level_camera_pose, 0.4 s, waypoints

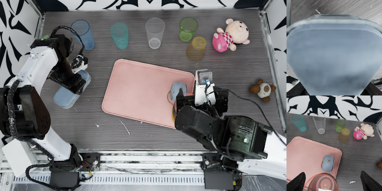R 142 582 204, -3 55 84, 99 -9 9, 89. L -325 786 295, -7 98 -18, 86 -3 -51, 80. Camera 873, -3 95 31, 100 3 0
R535645301497555584599491509089 L419696324493598482586497449080

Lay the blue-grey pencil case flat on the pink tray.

R558650312529557577594496467090 L438692330485598489553498415074
